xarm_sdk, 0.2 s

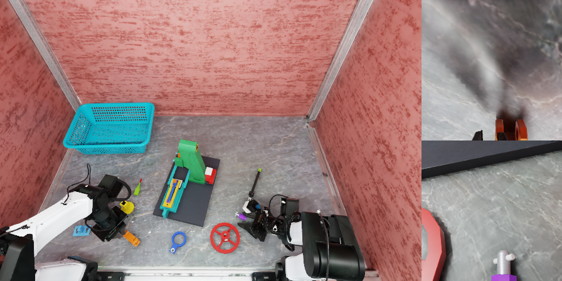R 207 -193 15, 38 78 -50, 89 -46 -5, 39. L 148 244 33, -11 -11 -99, 81 -59 -2, 12. Camera -123 -66 882, 63 -1 -78, 0 -100 1
right.set_servo_cartesian([207.4, -193.3, 15.2, -174.6, -60.1, 57.8])
right.set_gripper_position(348)
left.set_servo_cartesian([148.0, 243.6, 33.0, -178.6, 8.7, 54.0])
left.set_gripper_position(103)

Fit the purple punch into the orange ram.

right.set_servo_cartesian([217.6, -195.1, 15.4, -180.0, -59.5, 61.1])
right.set_gripper_position(195)
left.set_servo_cartesian([151.5, 240.2, 25.3, -179.8, 8.6, 54.1])
left.set_gripper_position(95)
